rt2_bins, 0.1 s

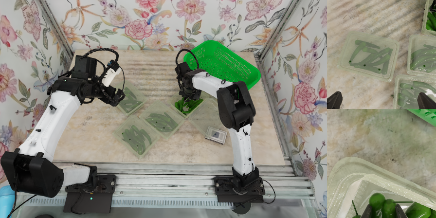R 442 -130 24, 31 -15 -94, -33 -94 4, 27. L 317 211 230, 51 -33 -80, -55 -84 -1, 89. Camera -148 13 885, 51 0 -86, 1 -100 1

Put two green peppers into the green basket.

0 128 128 128 128 127 128 186 128 128 128 128 128 128 10
